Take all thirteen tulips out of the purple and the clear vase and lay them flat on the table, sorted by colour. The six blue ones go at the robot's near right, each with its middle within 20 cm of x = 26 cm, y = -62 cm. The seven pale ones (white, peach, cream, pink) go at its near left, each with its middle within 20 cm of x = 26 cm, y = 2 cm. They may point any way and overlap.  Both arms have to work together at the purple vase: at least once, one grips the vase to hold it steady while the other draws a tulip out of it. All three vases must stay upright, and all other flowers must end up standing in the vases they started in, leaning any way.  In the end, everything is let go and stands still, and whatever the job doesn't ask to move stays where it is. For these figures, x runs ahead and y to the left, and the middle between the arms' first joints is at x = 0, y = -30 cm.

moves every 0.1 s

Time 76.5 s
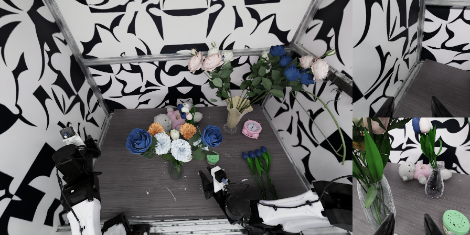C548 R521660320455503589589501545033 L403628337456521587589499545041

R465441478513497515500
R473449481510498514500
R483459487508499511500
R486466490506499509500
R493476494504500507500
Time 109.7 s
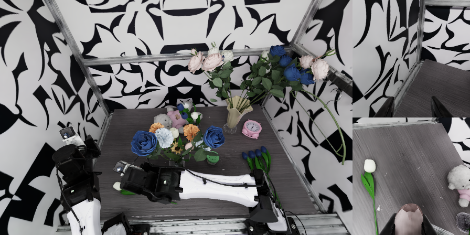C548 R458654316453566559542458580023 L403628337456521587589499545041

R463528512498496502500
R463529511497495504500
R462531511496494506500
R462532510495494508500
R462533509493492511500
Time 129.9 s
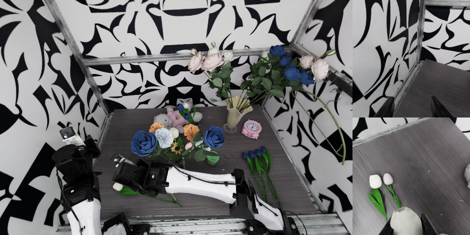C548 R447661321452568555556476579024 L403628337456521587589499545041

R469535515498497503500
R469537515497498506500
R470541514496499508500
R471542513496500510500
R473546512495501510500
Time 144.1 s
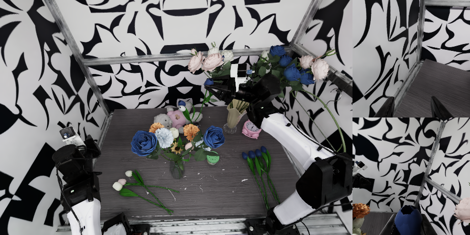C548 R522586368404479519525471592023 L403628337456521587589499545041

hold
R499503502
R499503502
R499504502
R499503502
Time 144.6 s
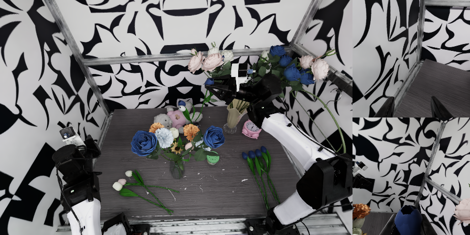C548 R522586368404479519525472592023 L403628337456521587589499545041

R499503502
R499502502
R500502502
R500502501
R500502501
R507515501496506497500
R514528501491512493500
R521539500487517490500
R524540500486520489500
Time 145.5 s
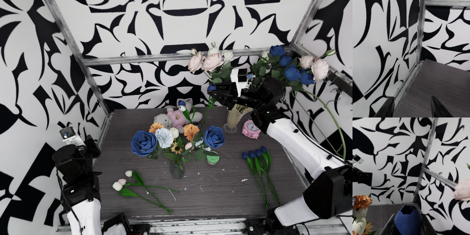C548 R525592367405485527530478593023 L403628337456521587589499545041

R525544502485521489500
R524550505484521489500
R525554507482521489500
R526554507482521489500
R527552505482521489500
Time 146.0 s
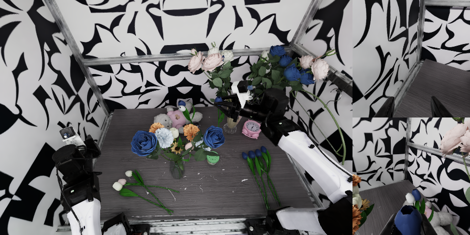C548 R535609367415507552552491585023 L403628337456521587589499545041

R527551502483520489500
R527550501484519489500
R527551501484519490500
R527551501484517489500
R527550500484516489500
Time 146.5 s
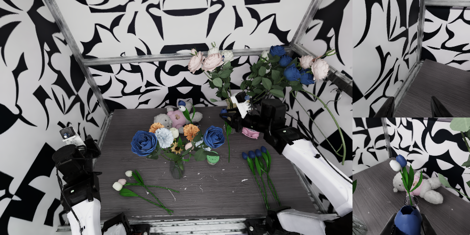C548 R544627367431530566569500572023 L403628337456521587589499545041

R527548499485514488500
R527548497485513488500
R527548495485512488500
R527547494485512488500
R527547493484512488500
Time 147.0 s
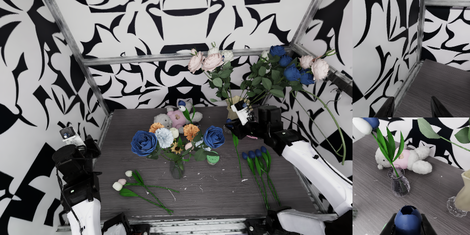C548 R554644366449552568580502559023 L403628337456521587589499545041

R527547493483513487500
R527549493481513487500
R528552493480513488500
R528554492478514489500
R528551491478515490500
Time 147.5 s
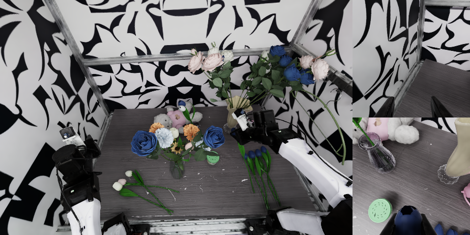C548 R563658364466571562588501548023 L403628337456521587589499545041

R527550490478515490500
R527548490478515491500
R527547491479515492500
R526545493479514493500
R523543495481513494500
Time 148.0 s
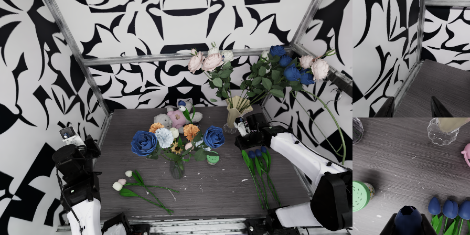C548 R574679360487590541595500530023 L403628337456521587589499545041

R521543497482513495500
R518543499485511497500
R516540501487510498500
R511529502491507499500
R507524506495505499500
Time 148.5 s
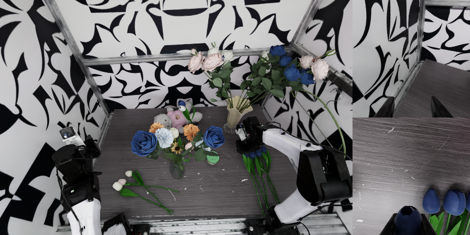C548 R581694358496597524598500519023 L403628337456521587589499545041

R504521509497504499500
R503521510498503500500
R503520509498503500500
R503515507
R502513507
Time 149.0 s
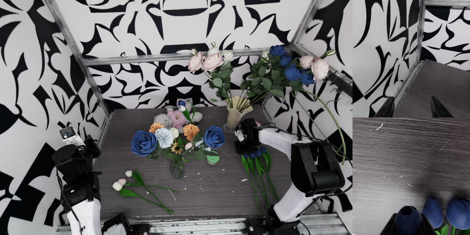C548 R581700360497598521599500516023 L403628337456521587589499545041

R502512506
R501514505499502500500
R501515504
R501515505
R501512504
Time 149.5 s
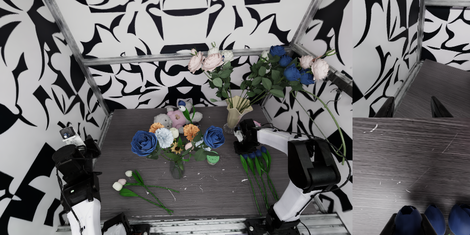C548 R582704361497598520599500515023 L403628337456521587589499545041

R501509503499501500520
R501507503500501500520
R501507501499501500512
R501507501
R501507500
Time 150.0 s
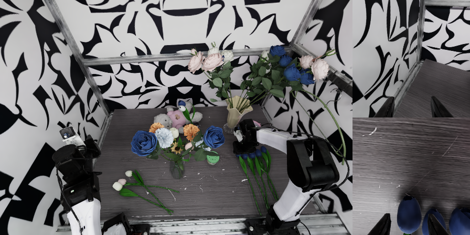C548 R581705362497598521599500515042 L403628337456521587589499545041

R501506500
R501502500
hold
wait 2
R499483500501499500500
R497467499502498500500
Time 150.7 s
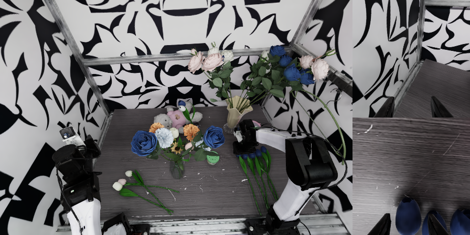C548 R582705362497598520599500514042 L403628337456521587589499545041

R489446500509494501500
R481431500515490502500
R474433500519486502500
R468443502520483503500
R466459503519482504500
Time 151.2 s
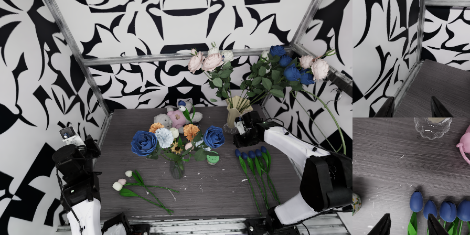C548 R576682365492592539597498523042 L403628337456521587589499545041

R466468505520482504500
R465473506521482505500
R463473507523482506500
R462471511525481508500
R462469512526481509500
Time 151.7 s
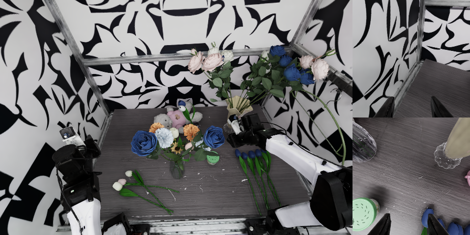C548 R566675367481582554592496538042 L403628337456521587589499545041

R461467513527481510505
R459465513527481511505
R457462512527481511500
R456460512528480512500
R450454512529480510500
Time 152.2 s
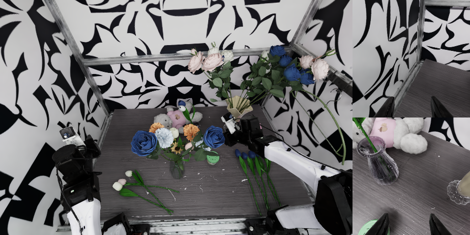C548 R552667372459560568583495555046 L403628337456521587589499545041

R444448512529480509500
R437443513530480507500
R435443514529481507500
R435440517529482507505
R435436516530483507505
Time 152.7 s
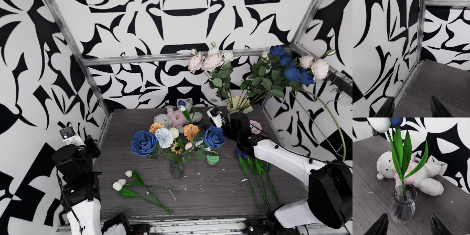C548 R529652377440537571571483569049 L403628337456521587589499545041

R445442512527485507500
R454449508524487506500
R467461504519490505500
R473467502515492504500
R481475498512494503500
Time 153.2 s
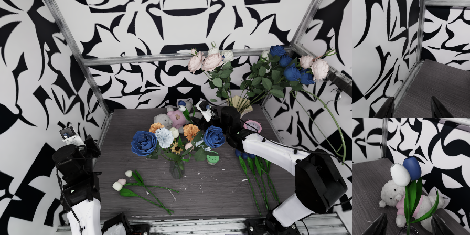C548 R515640382430519569564473572050 L403628337456521587589499545041

R487480496509495503500
R491485496507496502500
R492487496506496502500
R492489496505497501500
R492489496505497501500
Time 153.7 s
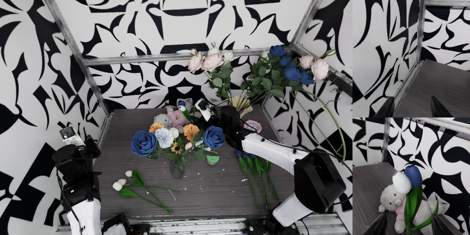C548 R514638382429516569564472572050 L403628337456521587589499545041

R493491496504497501500
R495492497503498501500
R498495499
R499498500
hold
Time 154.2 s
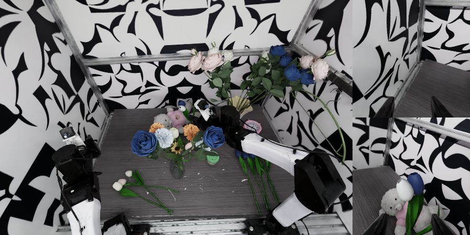C548 R513635381428513568562470572050 L403628337456521587589499545041

hold
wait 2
R487502507504499495500
R474503515509498491500
R476504514508499491500
R480508517505500493495
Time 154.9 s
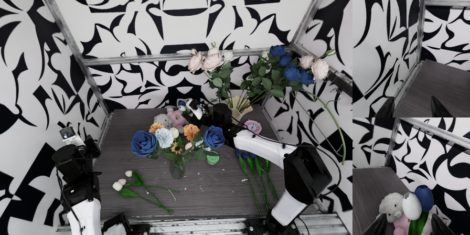C548 R504636384425512565557461573050 L403628337456521587589499545041

R484507520503502495495
R487504521502503497495
R490507515500503498495
R497508508499502498495
R500506506498502498495
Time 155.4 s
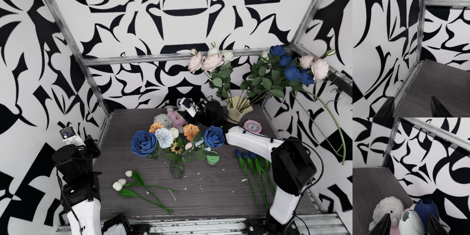C548 R499636389425511566556458571042 L403628337456521587589499545041

R502504505499502499495
R503505504498502499495
R503507503498502499495
R503507503498502498495
R503507503498502498495
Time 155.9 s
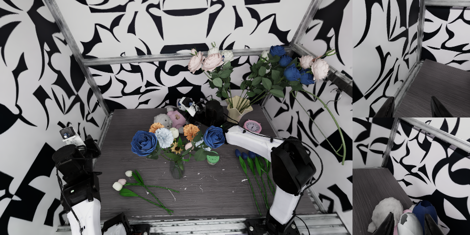C548 R499636389426511566556457571032 L403628337456521587589499545041

R503507503498502499495
R503505502498502499495
R502503501499501499495
R502502501499501500495
R501501500500500500495
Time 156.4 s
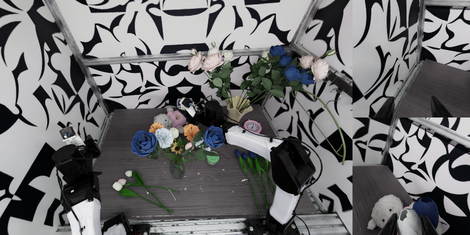C548 R499637390427513567557458571024 L403628337456521587589499545041

R500500500500500500495
R500500499500500500495
R500500499500500500495
R500500499500500500495
R500500500500500500495
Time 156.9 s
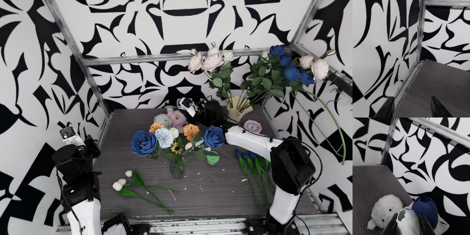C548 R499637390427513567557458571021 L403628337456521587589499545041

R503491498500500503508
R506483497500499507500
R506469493501499509500
R505455488502498511500
R510437481505497513500
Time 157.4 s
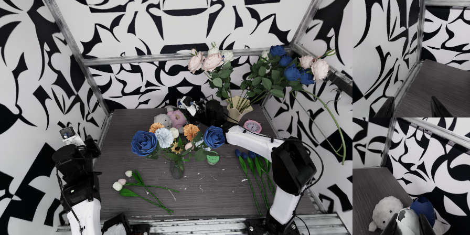C548 R500636390427512567559460571021 L403628337456521587589499545041

R515421474508496515500
R513431478507496513500
R517432476507496513500
R520436476506496513500
R526432472507495514500
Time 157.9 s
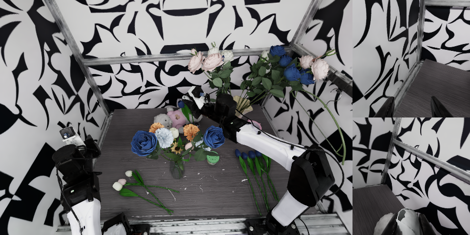C548 R505614383424497565562465570021 L403628337456521587589499545041

R531425467508495515500
R529431467507495514500
R525442469506494512500
R519459475504495509500
R515470481503496507500
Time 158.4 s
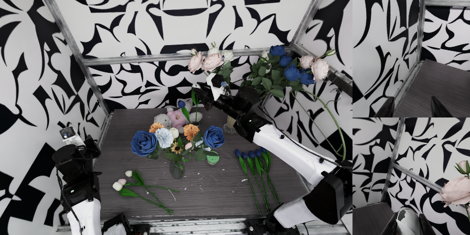C548 R514593375423482562564469570021 L403628337456521587589499545041

R510478485502497505500
R507483488502497504500
R506486490502498503500
R506487491503498502500
R506487491503499502500
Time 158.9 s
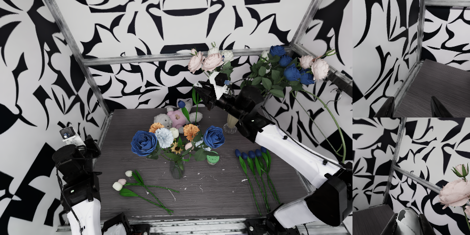C548 R515591374423481560563471572021 L403628337456521587589499545041

R505487491503499502500
R505488492503499502500
R503491494
R501497498
R499502500
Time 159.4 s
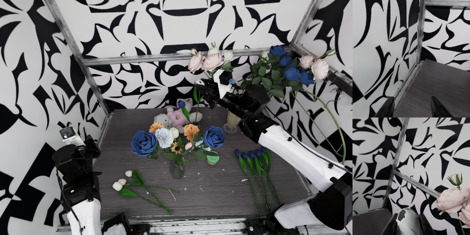C548 R516587372423477559563470571021 L403628337456521587589499545041

R499504502
R499504502
R499504501
R499504501
R499503501
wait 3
R506509491494498498500
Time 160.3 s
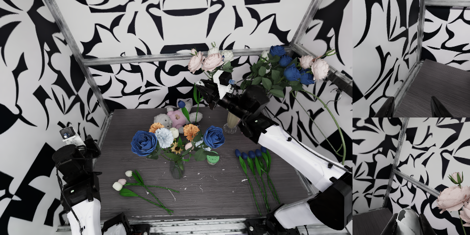C548 R516588372422478559563470572021 L403628337456521587589499545041

R512518481489495496500
R517526471485494495500
R520525464484493495500
R517527463483492495500
R515531464483492494500
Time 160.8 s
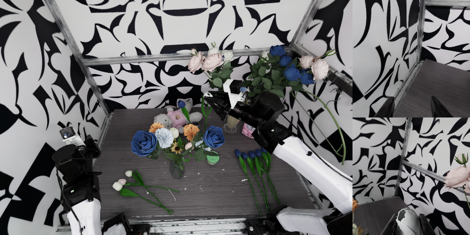C548 R524595360418490556557478579021 L403628337456521587589499545041

R513536465483492494500
R512538466484493494500
R511537464487493495500
R511534463489493495500
R510532463491493496500
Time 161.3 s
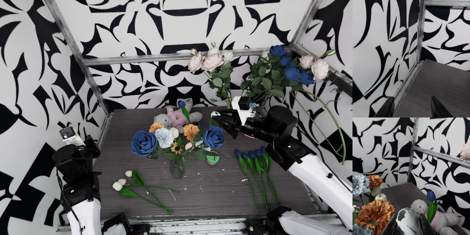C548 R530607347414502551551486585021 L403628337456521587589499545041

R509530462494493497500
R507530461496493498500
R506530461497494498500
R503528461499494497500
R500527461501494497500
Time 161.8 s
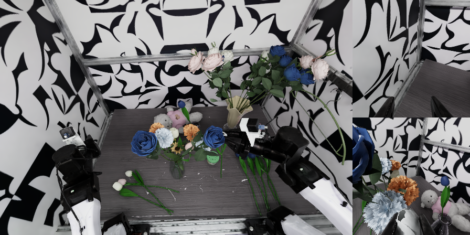C548 R534617331411505546545488588021 L403628337456521587589499545041

R497528461501494496500
R491529462502493494500
R487529465503494491500
R485530469503496490500
R479531476504498487500
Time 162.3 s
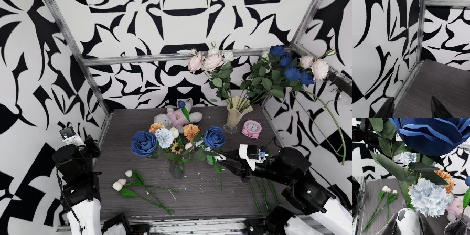C548 R530624314407506535534482592021 L403628337456521587589499545041

R475532483504500485500
R472529488505501483500
R469529496504504483500
R467526502504505483500
R467518505504505485500
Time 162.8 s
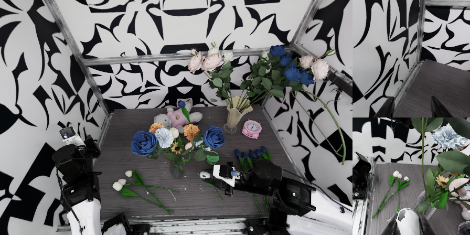C548 R515639304408526528521474594021 L403628337456521587589499545041

R466510507504505487500
R464507506503505488500
R463505505503504489500
R462507506502504489500
R462510507501504489500
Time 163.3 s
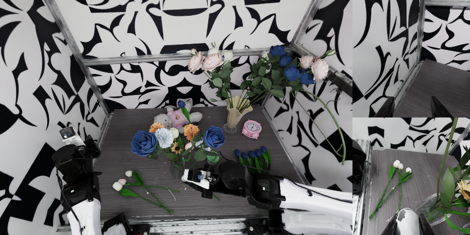C548 R499646305414542530518470594021 L403628337456521587589499545041

R461510506499504489500
R461511506498503489500
R460511505497503489500
R462512505497503489500
R461515504496503488500
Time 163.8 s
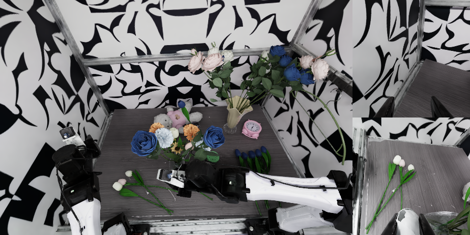C548 R482651307422555530516470594021 L403628337456521587589499545041

R462517504495504488500
R462518504495504488500
R463521503495503488500
R464522502495503488500
R464523502495503489500
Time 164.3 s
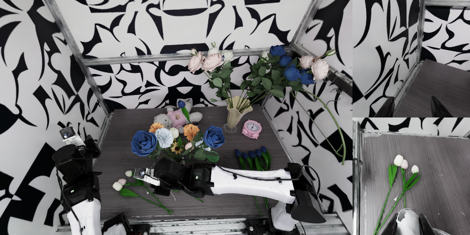C548 R465658309430565530516474595021 L403628337456521587589499545041

R464525501494502489500
R465526500494502490500
R466527500494502490500
R466530498494502492500
R466532498494502493500
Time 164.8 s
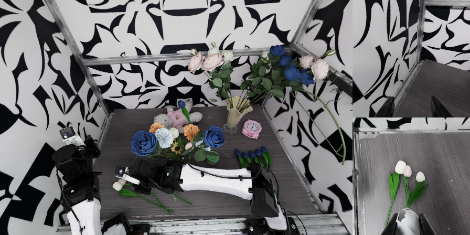C548 R449665311436571528517478596021 L403628337456521587589499545041

R467533497494501494500
R468535497494501497500
R468536496493500500500
R467537494493500503500
R465539494493500507500
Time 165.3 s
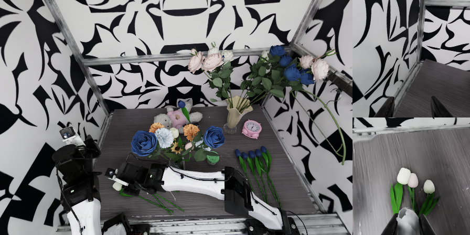C548 R437677312437574525520483597021 L403628337456521587589499545041

R463538495493500510500
R462536495493499513500
R462537496494499513500
R464537498494499512500
R467534499495500511500
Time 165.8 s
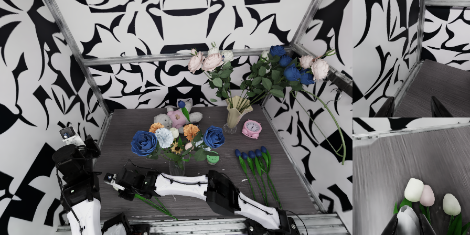C548 R426693312430569521520491598021 L403628337456521587589499545041

R472524499495500510500
R477518499496500508500
R480514500497500507500
R482514500498500506500
R486517500498500504500
